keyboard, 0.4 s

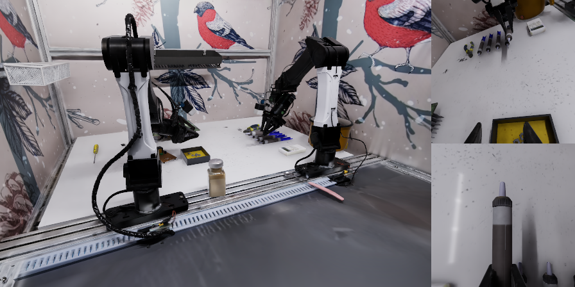R 215 320 950, -56 79 -25, -40 0 92, 18. L -85 276 821, 80 33 50, 38 36 -85, 40. Camera 390, 0 37 93, 100 0 0

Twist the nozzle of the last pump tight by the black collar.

R> d40 f8 w12 i1 e1 l2 x18 L> r1
